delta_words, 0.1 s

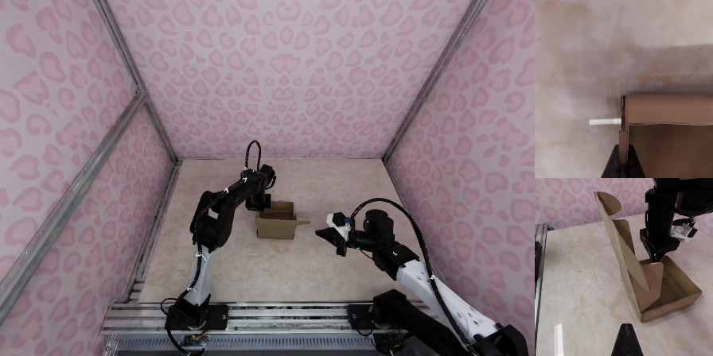R 176 691 329, -88 34 34, 36 1 93, 0. L -34 849 515, 2 100 9, 100 -1 -4, 5. Camera 892, 0 77 63, 100 0 0

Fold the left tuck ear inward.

R up 9 away 4 tipaway 1 cw 1 L left 2 down 10 near 3 tipnear 1 tipleft 1 close 2
